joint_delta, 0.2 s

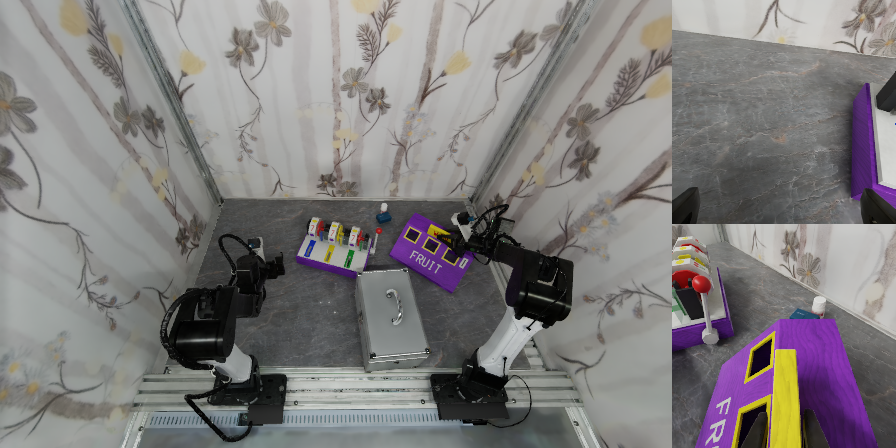R joints -20 110 66 -4 -63 -46, 451 -312 133, 58 73 -35, 78 -62 -1, 23. L joints 1 91 22 45 4 -7, 389 301 93, 91 -6 -41, -1 -99 11, 97. Camera -127 73 901, 63 -1 -77, -1 -100 1

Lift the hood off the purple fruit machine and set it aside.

R499501504491501499522 L500500500500500500501
